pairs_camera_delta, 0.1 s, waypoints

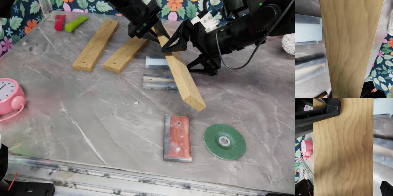R 77 -98 499, -72 20 66, 68 41 61, 92. L 45 -166 554, 69 48 54, 72 -56 -42, 19. Camera 419, 2 -68 -73

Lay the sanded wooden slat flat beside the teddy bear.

R: rotation rx=-0.1 ry=+0.0 rz=+0.2 grip=-72 | L: position x=-1 y=+1 z=+1 rotation rx=+0.2 ry=-0.6 rz=-0.2 grip=-19
